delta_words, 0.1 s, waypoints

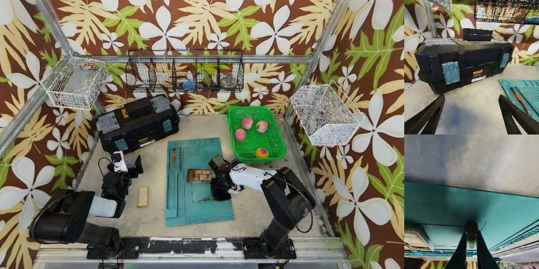R 55 870 332, -28 96 -6, 24 1 -97, 12. L -341 760 470, -5 14 99, 100 -6 6, 92. Camera 886, 0 78 63, 100 0 0

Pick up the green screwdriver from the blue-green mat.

R right 1 up 12 away 4 tipaway 0 close 12 L right 3 away 1 cw 1 close 40
